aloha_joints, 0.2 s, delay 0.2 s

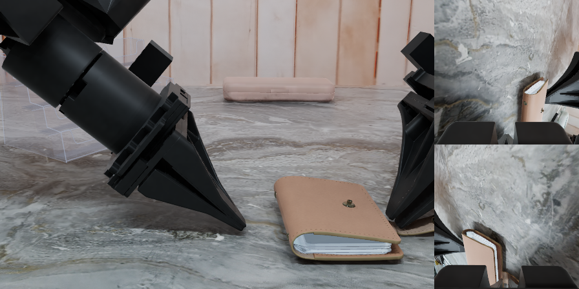R joints 0 99 46 -39 -43 -1, 205 -191 16, -3 68 -73, -1 -73 -68, 7. L joints -44 111 51 11 32 -59, 199 -62 13, 2 -77 -64, 3 -64 77, 0. Camera -190 -52 187, 96 0 -29, 0 -100 0
[-0.775, 1.933, 0.882, 0.194, 0.559, -1.037, 0.00, 0.003, 1.726, 0.805, -0.687, -0.747, -0.014, 0.10]

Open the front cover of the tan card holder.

[-0.774, 1.928, 0.890, 0.190, 0.572, -1.041, 0.00, 0.012, 1.734, 0.805, -0.672, -0.726, -0.020, 0.13]
